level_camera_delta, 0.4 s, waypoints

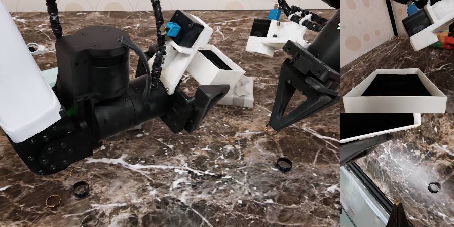R 138 291 331, -50 85 -17, 71 52 48, 2. L 49 286 420, 76 12 64, 61 22 -76, 68. Camera 397, 0 65 76, 100 1 0

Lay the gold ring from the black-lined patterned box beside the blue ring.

R496571471505513508498 L500500500500500500496
